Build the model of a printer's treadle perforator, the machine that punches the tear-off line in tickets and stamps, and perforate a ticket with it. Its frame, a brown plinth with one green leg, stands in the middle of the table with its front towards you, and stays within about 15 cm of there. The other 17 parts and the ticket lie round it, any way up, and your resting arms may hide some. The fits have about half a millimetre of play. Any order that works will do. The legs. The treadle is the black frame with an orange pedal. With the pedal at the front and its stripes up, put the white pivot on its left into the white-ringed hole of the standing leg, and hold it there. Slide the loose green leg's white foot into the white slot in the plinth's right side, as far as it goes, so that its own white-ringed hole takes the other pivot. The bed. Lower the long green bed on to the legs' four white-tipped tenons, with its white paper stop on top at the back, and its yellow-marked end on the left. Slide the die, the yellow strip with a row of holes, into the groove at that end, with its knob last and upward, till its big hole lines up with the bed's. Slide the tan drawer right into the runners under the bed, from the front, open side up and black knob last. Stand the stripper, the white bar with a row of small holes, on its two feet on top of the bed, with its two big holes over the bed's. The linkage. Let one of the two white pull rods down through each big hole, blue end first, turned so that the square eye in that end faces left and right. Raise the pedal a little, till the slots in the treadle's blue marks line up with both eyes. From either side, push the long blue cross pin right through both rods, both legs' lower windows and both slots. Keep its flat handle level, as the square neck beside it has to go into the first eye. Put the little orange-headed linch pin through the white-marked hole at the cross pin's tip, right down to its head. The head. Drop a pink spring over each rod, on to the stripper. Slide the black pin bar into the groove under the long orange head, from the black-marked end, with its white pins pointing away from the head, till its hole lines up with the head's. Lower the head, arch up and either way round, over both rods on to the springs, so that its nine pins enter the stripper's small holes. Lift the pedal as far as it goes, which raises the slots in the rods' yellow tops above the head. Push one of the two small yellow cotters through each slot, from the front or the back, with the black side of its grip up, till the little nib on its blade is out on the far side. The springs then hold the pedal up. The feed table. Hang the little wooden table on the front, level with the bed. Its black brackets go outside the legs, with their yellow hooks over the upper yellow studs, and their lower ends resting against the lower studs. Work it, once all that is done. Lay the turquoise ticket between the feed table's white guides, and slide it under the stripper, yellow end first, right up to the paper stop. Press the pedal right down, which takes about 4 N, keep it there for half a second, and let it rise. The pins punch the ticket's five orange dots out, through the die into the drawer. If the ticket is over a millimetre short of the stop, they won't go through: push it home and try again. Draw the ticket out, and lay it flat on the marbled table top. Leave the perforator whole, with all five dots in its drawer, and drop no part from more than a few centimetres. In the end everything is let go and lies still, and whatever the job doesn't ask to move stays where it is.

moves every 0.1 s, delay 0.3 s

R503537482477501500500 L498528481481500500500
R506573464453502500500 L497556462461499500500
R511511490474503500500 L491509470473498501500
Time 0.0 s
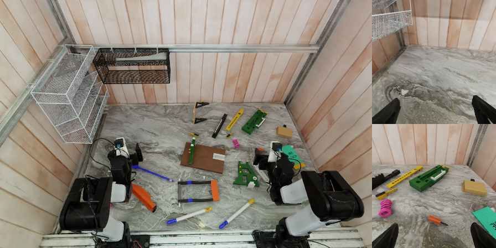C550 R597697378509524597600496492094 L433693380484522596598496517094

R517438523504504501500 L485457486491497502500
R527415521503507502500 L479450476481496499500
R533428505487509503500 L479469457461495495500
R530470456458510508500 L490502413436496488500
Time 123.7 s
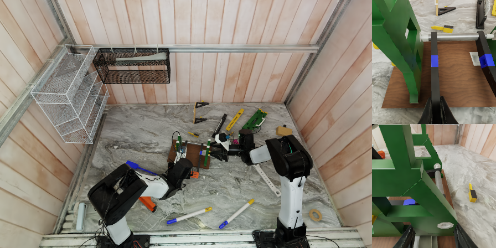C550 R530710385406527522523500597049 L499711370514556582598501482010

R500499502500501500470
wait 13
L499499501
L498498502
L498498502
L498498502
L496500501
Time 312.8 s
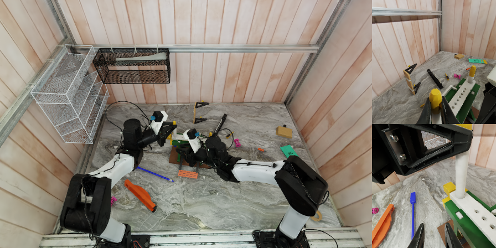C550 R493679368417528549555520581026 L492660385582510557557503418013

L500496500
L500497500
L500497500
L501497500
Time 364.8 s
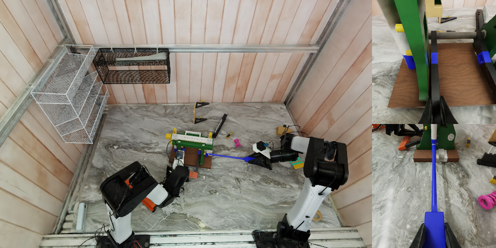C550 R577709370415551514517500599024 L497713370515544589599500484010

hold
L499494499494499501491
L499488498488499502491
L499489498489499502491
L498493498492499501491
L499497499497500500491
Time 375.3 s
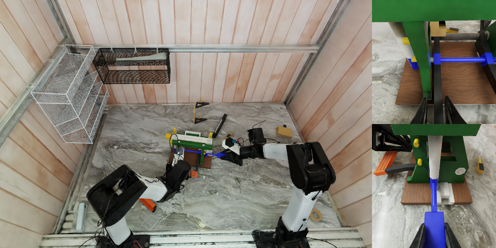C550 R544709375416552516518498598024 L496710370511552585599501486023

L502504497497502500500
L501507495496502502500
L498503484495502503500
L495499474494502504500
L487503466491501508500
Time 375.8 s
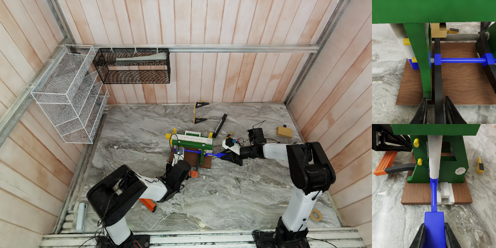C550 R544709375416552516518498598024 L496710370512552585599501486023

L478513462486499514500
L465523461481496521500
L455528459476495526500
L456512463474494528500
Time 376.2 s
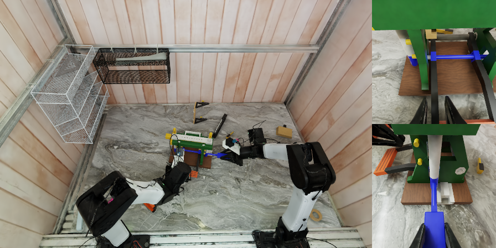C550 R544709375416552516518499598024 L496706364514554583599500484023

L460495469473493528500
L477469479471495522500
L486456482468496518500
L493447481463498513505
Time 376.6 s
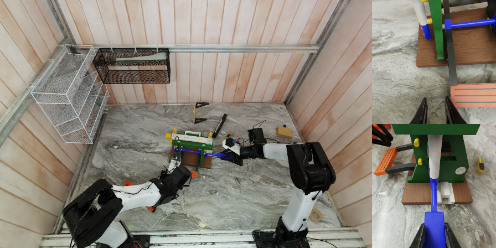C550 R544709375416552516518499598024 L488708355500569572598515485023

L495449478457499510505
L495454486457499507505
L496455494460499503500
L496461519473498499500
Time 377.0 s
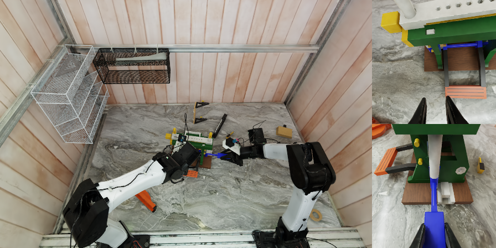C550 R544709375416552516518499598024 L492685359495581559597517485026

L496467540485498496500
L487492534487498498500
L481511523484499500500
L479527504482500502500
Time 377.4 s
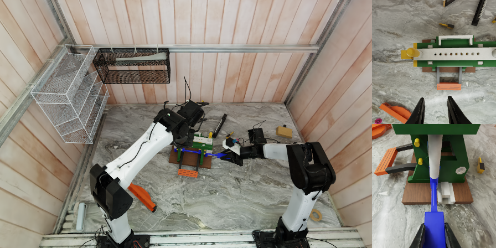C550 R544709375416552516518499598024 L497662370500591542599506487030

L482528498483501502500
L489524492486502503500
L494520491488503503500
L498519491489503503500
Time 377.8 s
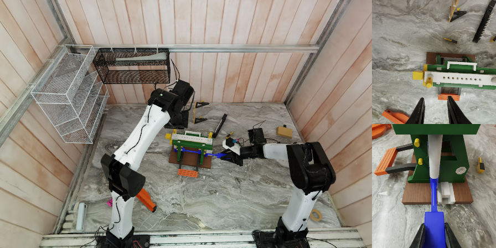C550 R544709375416552516518499598024 L492659382503593538600500493030

L498517491491503503500
L498515492492502503500
L497514492492502503500
L497513493493501503500
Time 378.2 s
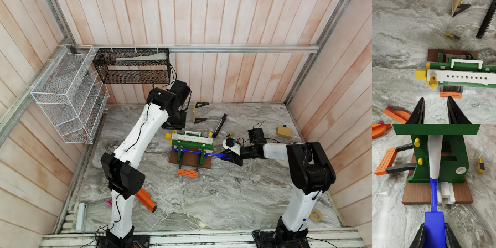C550 R544709375416552516518499598024 L490661382503594534600500492030

L498511495494501502500
L498505497497500501500
L498501499
hold
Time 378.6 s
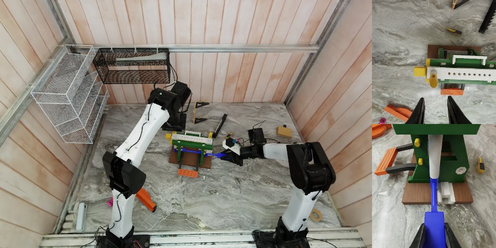C550 R544709375416552516518499598024 L490664381502596529600501490030

hold
hold
hold
hold
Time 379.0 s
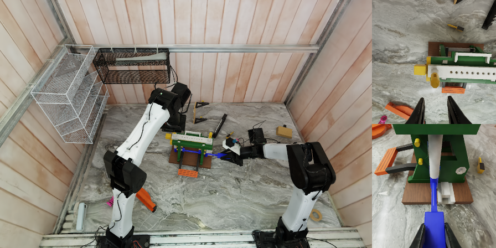C550 R544709375416552516518499598024 L490665380501596527600502490030

L505506510504504498500
L509513520507508497500
L508511519507508497500
L506508516507506497500
L503505511506504497500
L501507506504503498500
L500504506504502498500
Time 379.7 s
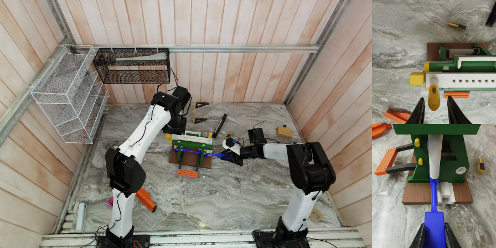C550 R544709375416552516518499598024 L490672383501597526599503485030

L501499507506502497500
L502496506506501497500
L501495504505501497500
L501494503504500498500
